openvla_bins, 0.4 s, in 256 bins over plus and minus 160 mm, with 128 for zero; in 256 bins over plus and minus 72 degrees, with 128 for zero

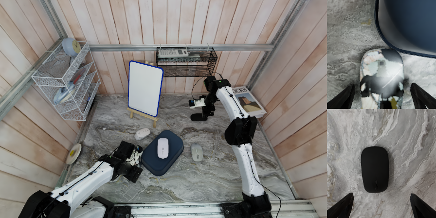R 249 8 924, -14 52 84, -3 -85 52, 83. L -162 312 752, 14 45 88, 85 40 -34, 82. Camera 800, 0 -63 -77

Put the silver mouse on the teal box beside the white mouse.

128 130 128 128 128 128 237 128 128 128 128 128 128 236
